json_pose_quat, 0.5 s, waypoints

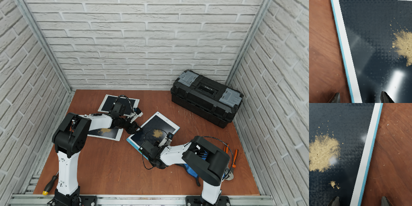R 280 -104 19, 68 -17 -72, -46 -86 -23, 47. L 405 37 21, 20 -67 -71, -80 -53 27, 47. Camera -122 -56 891, 64 0 -77, 0 -100 1
{"right": {"position": [0.280, -0.104, 0.019], "rotation": [0.018, -0.888, 0.264, -0.376], "gripper": 0.047}, "left": {"position": [0.405, 0.037, 0.021], "rotation": [0.283, 0.837, -0.394, 0.253], "gripper": 0.047}}

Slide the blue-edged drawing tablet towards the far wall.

{"right": {"position": [0.301, -0.057, 0.031], "rotation": [0.085, -0.873, 0.282, -0.388]}, "left": {"position": [0.364, 0.016, 0.020], "rotation": [0.315, 0.830, -0.407, 0.216]}}
